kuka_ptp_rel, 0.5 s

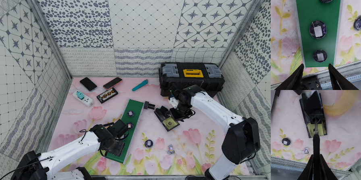R joints 23 97 83 -72 1 5, 296 -175 139, 5 1 -100, 31 -95 0, 14. L joints -46 68 44 -57 -6 -25, 157 164 86, 15 -6 -99, -35 -94 0, 60. Camera -111 59 887, 64 0 -77, 0 -100 0

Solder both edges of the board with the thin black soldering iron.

R: PTP_REL {A1 0.00, A2 2.07, A3 0.27, A4 2.06, A5 0.04, A6 0.00}
R: GRIP(0.0)
L: GRIP(59.4)
